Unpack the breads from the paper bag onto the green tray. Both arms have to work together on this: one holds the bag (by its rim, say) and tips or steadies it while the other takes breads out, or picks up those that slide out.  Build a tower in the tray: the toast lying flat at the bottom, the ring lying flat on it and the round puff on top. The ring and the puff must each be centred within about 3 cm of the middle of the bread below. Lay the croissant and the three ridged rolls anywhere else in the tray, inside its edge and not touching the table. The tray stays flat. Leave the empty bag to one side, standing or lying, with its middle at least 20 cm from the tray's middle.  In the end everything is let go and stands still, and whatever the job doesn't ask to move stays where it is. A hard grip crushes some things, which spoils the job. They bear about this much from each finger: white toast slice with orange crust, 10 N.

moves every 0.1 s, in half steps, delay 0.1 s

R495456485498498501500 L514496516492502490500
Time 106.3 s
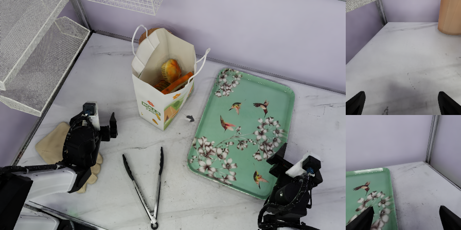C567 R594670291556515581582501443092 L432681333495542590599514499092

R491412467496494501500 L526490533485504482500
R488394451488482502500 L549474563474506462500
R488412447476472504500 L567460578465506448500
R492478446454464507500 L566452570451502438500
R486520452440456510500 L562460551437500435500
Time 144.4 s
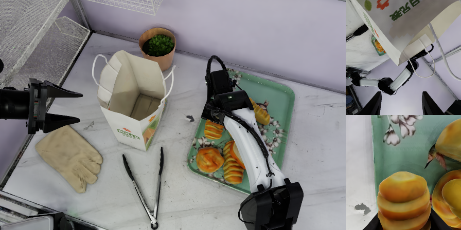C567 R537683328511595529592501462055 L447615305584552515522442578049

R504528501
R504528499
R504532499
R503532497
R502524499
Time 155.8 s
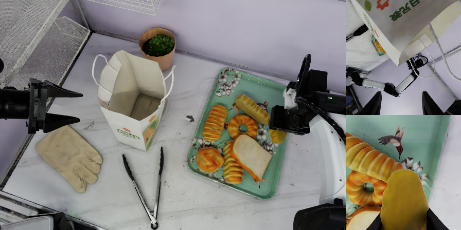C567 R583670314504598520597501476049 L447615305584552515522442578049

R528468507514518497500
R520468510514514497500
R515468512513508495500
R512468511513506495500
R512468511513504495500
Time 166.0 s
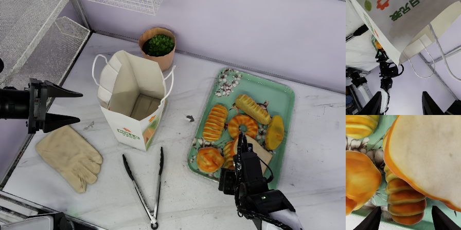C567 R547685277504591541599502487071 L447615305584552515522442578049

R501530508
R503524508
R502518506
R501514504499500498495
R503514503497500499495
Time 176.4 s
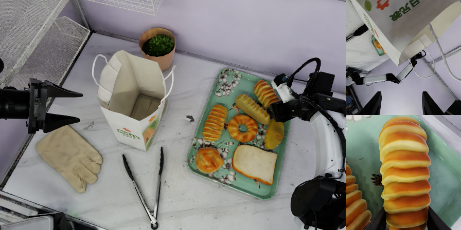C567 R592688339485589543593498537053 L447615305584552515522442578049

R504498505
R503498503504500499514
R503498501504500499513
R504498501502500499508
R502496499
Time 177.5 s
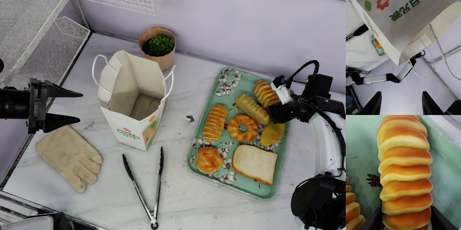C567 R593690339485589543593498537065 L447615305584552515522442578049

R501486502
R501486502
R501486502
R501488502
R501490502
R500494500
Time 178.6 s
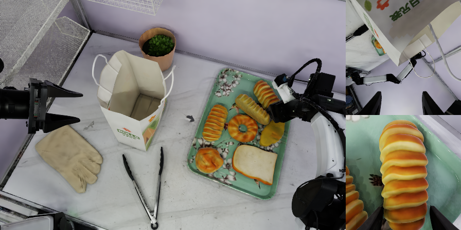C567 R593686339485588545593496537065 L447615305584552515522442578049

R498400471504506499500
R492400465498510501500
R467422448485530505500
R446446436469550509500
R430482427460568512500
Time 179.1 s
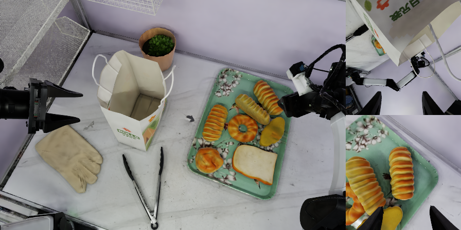C567 R593663334490586550595494530065 L447615305584552515522442578049

R415506424455576511500
R418538422455580511496
R432560420456584509500
R452574428461580505494
R462574439466574501500
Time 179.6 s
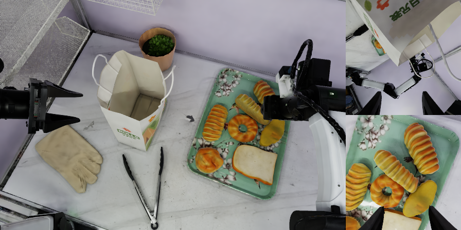C567 R575661321498595533600504492062 L447615305584552515522442578049

R471562453474560498495
R476552460480552496500
R488536470486536496500
R497524478490524495500
R504516486494514494500
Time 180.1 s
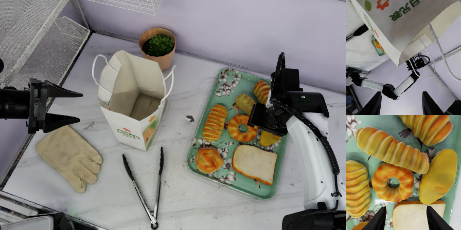C567 R567669314503598520593505463057 L447615305584552515522442578049

R504516488494508494500
R504518488494506494500
R503520490494504494500
R501518491494502494500
R499510498
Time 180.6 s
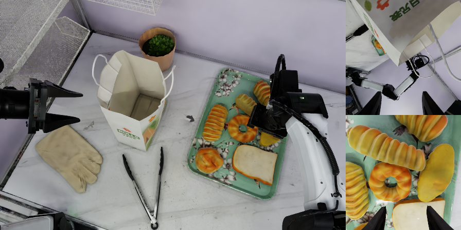C567 R568669313505598518591503458057 L447615305584552515522442578049

R499508498
R500508500
R502508499
R500508500
R500508500
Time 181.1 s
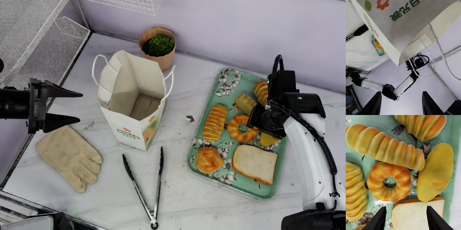C567 R568670313507598518591501458057 L447615305584552515522442578049

R500506500
R500506500
R500506500
R500506500
R500506500
R500506500
R500506500
R500506500
R500504500
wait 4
R492502501500488500500
R484506501500476500500
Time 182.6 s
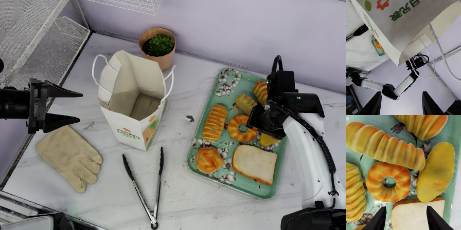C567 R568671313507598517591500459057 L447615305584552515522442578049

R469514502498452501500
R454522503498434501500
R442528505497418503500
R436530505497410503500
R437532507499404503500
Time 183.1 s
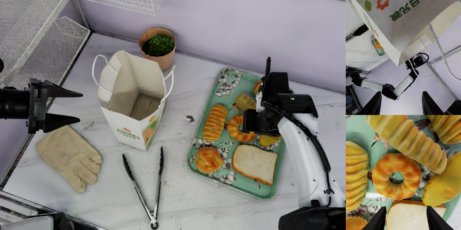C567 R563673313502599516599500488057 L447615305584552515522442578049

R436536505497402503500
R449550505499420503500
R459564504499438503500
R474564505501462504500
R483564506501476504500
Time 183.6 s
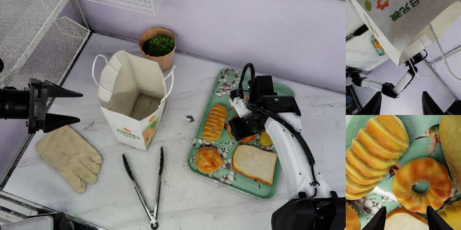C567 R555680314495599513594500535057 L447615305584552515522442578049

R486556507503486503500
R488550508503492503500
R487540506503494503500
R487536506501496504500
R488526502
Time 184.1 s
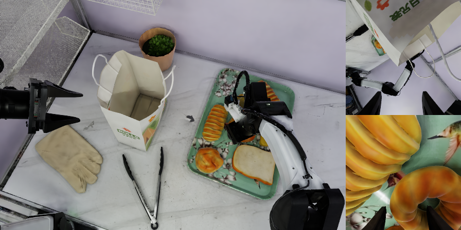C567 R555689315494599513591500541057 L447615305584552515522442578049

R487520498
R488514496499496504495
R488512496499496504495
R487512494499496504494
R487512494499496504494
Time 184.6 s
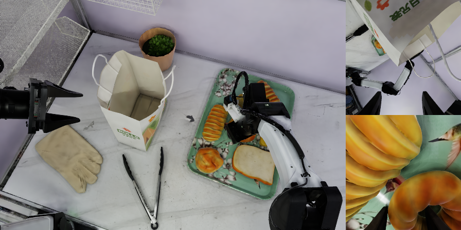C567 R555690316494599514591500541052 L447615305584552515522442578049

R490508495499498503494
R492502496501498502494
R492502496499498503494
R494502496498500501494
R496502495498500501494
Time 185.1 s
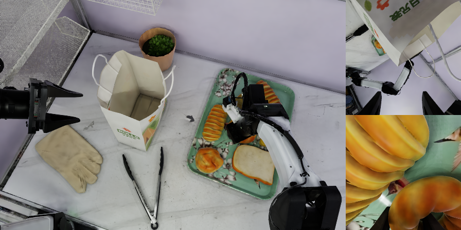C567 R554691316492599514591501542043 L447615305584552515522442578049

R496502495498500501494
R496502495498500501494
R498502494498500501494
R498502494498500501494
R498502494498500501494
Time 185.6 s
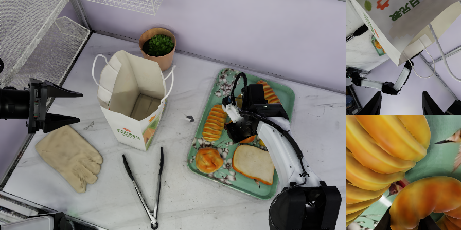C567 R553691316492599514591501542036 L447615305584552515522442578049

R498502494498500501494
R498502494498500501494
R500502494498500501507
R500502494
R500502494
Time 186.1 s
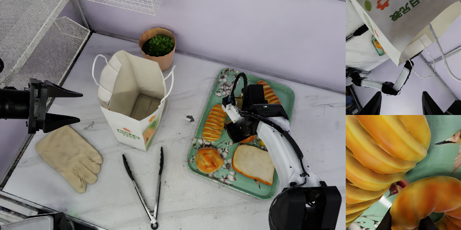C567 R553691316492599515591501542033 L447615305584552515522442578049

R500502494
R500502494
R500502494
R500502494
R500502494
R500502494
R500502494
R500468494
R500432494
R501398489
R505370496
R514384468
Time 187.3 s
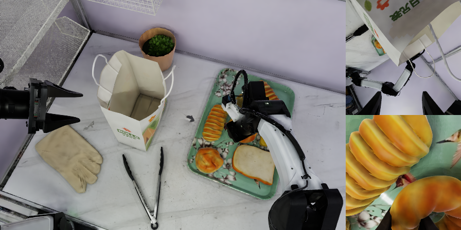C567 R552686315491599512590503543033 L447615305584552515522442578049

R520404436
R523422426
R526436428
R527450436509502497500
R529462437509502497500
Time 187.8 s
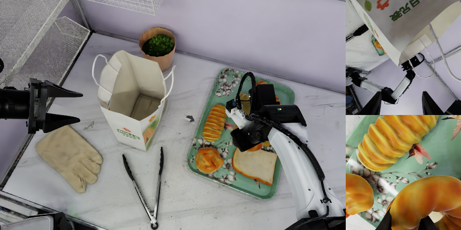C567 R552675302491599508590505544033 L447615305584552515522442578049

R529462469514504497500
R528462484516504499500
R526464489516504499500
R524466483514504497500
R523464486514502497500
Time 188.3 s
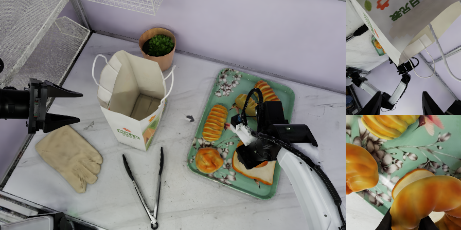C567 R555675290491599507590505544033 L447615305584552515522442578049

R523464492514502497500
R522466497514504497500
R522468497512504498500
R520470497512504498500
R520470497512504498500
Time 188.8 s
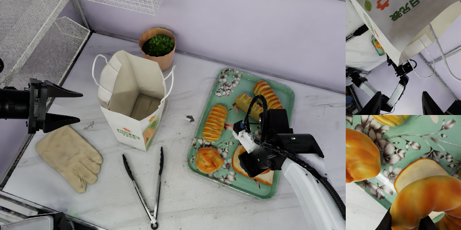C567 R555674286491599508590505544033 L447615305584552515522442578049

R521468499512504498500
R518468504512504498500
R518468511512502498500
R517470511511502496500
R517472511511504496500
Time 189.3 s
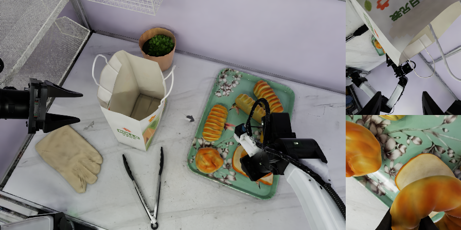C567 R556674284490599508590505544033 L447615305584552515522442578049

R517472513511504496500
R517472511511504496500
R515474512509504497500
R512480511508502497500
R507490508
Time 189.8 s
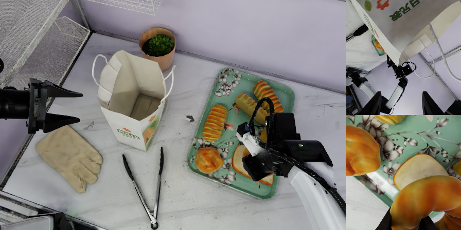C567 R557671284491599512590503543033 L447615305584552515522442578049

R505494509
R503494508
R503494508
R501498504
hold
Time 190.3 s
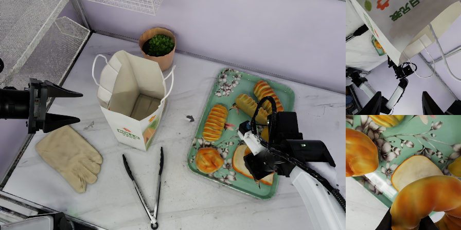C567 R558670285492599513590502543033 L447615305584552515522442578049

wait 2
R499526498
R499546498
R499560496
R500562494
R499556498
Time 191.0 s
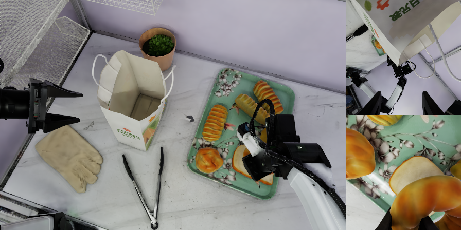C567 R558674285492599515590501543033 L447615305584552515522442578049

R499554498
R499552496
R498546494494500500500
R499546492492500501500
R499548490492500501500
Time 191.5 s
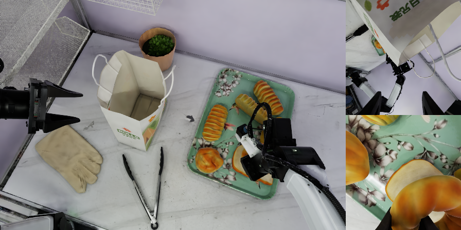C567 R558678287492598517590500543033 L447615305584552515522442578049

R498550488490500501500
R499552485490500501500
R497546486490500501500
R497540486492500501500
R497534486492500501500
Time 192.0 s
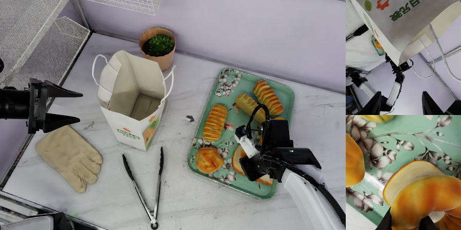C567 R558681287492598517590500543033 L447615305584552515522442578049

R497534486490500501517
R497532484490500501517
R497532484490500501511
R497528486492500501500
R499518490494500500500
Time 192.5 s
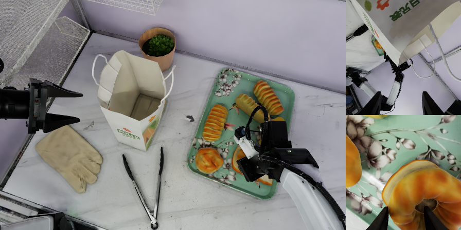C567 R558684286492598516590501543049 L447615305584552515522442578049

R498508494
R499502496
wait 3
R499482496
R501462496
R502424493
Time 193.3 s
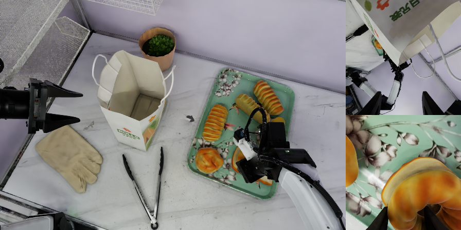C567 R558686285492599513590502543050 L447615305584552515522442578049

R503388497
R494366500504516501500
R484360495504530501500
R467388490502554499500
R452420489497574499500
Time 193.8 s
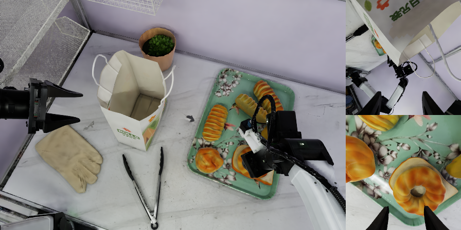C567 R557669287493599515593502536050 L447615305584552515522442578049

R444446490497588499500
R446456497500598500500
R453468506502604499508
R455482509502606499508
R453496512501606497514
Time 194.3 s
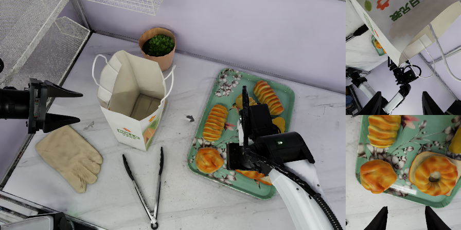C567 R544661285500599515599502489055 L447615305584552515522442578049

R453502510501606497510
R453506512503606497517
R457510511503604497513
R463510510503596497516
R469510509505588496510
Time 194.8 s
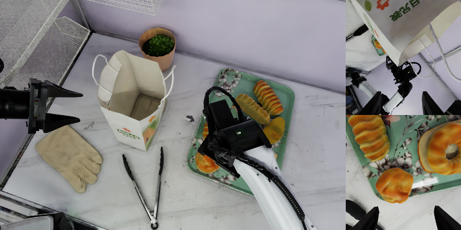C567 R531665287508599510577500436080 L447615305584552515522442578049

R477504506504572494510
R482498502504560494506
R492492503504540494500
R502488499504526494500
R508486499502514495500
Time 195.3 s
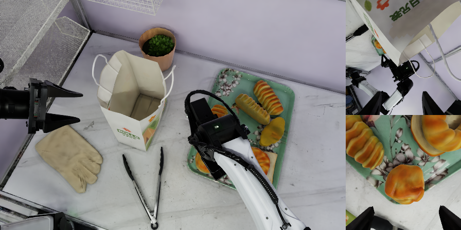C567 R524668289512599507549500413091 L447615305584552515522442578049

R507486502502508495500
R507486502502504495500
R507486502502504495500
R506490500
R504494501
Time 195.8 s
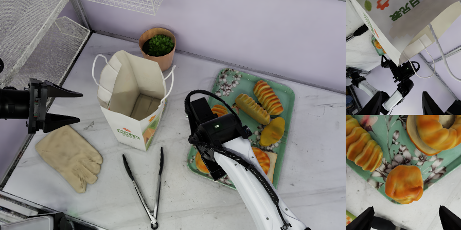C567 R524667289513599507545500410091 L447615305584552515522442578049

hold
hold
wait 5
R497530503
R497558503
R496558501
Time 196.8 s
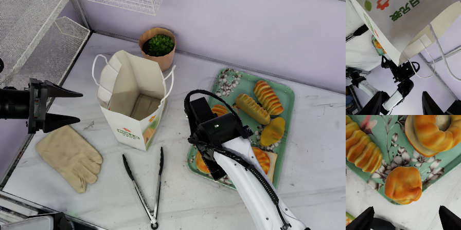C567 R525668288515599506544499410091 L447615305584552515522442578049

R498564505500502500500
R494556513
R497558510
R498556507
R498548507
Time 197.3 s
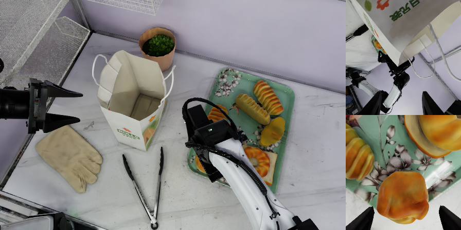C567 R525679288515599505543498410091 L447615305584552515522442578049

R498538507
R499528504
R501524502
R502526499
R504528499
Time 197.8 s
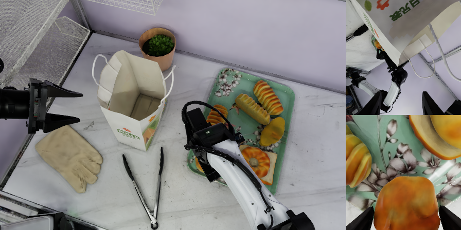C567 R525684290515599506543499410091 L447615305584552515522442578049

R503530497
R505530496
R504524499
R504518499
R504514499501502502495
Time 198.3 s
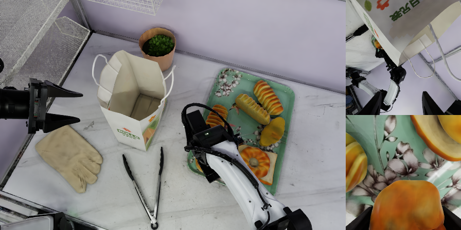C567 R525687290515599506543499410091 L447615305584552515522442578049

R505510496500502500495
R505510496500502500494
R505508496500502500494
R505506496500502500494
R503504497500502500494
